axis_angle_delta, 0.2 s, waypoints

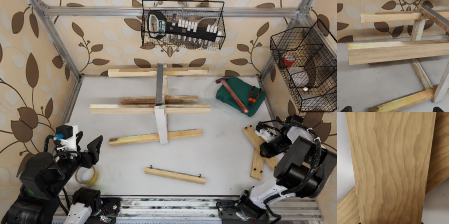R 239 -453 33, 6 3 -100, 41 -91 0, 44. L 169 260 315, 93 -25 -28, -24 -97 7, 67. Camera -98 -1 873, 55 1 -83, 2 -100 0

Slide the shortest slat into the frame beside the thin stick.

right position: -1.7 0.2 2.8; rotation: 0.24 -0.92 0.29 3.2; gripper: 0.0
left position: 0.0 0.0 0.0; rotation: -0.06 0.97 -0.24 0.1; gripper: 6.8
